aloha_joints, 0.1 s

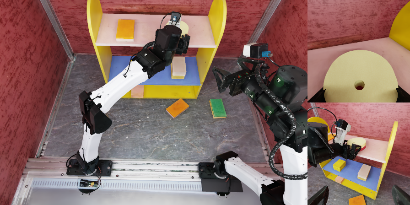R joints 20 50 93 -52 -6 0, 209 -210 501, 89 42 -17, 43 -91 0, 90. L joints -48 115 127 -25 -32 -7, 444 -63 427, 94 -26 -20, -27 -96 -1, 81. Camera -191 22 923, 53 -1 -85, 2 -100 2
[-0.837, 2.008, 2.216, -0.438, -0.560, -0.120, 0.89, 0.341, 0.876, 1.616, -0.908, -0.106, -0.001, 0.98]

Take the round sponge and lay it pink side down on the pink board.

[-0.839, 2.003, 2.208, -0.436, -0.591, -0.117, 0.86, 0.341, 0.876, 1.616, -0.908, -0.106, -0.001, 1.00]
